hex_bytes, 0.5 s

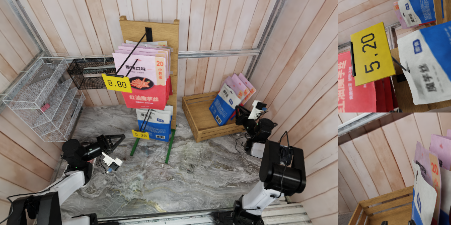R 352 623 574, -23 -6 97, 90 37 24, 19. L -212 602 388, 86 -3 50, -15 93 33, 2. Camera 858, -1 75 66, 100 1 0

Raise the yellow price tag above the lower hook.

7CB89B89D7E981C7F4CB3800800800800800800FA9
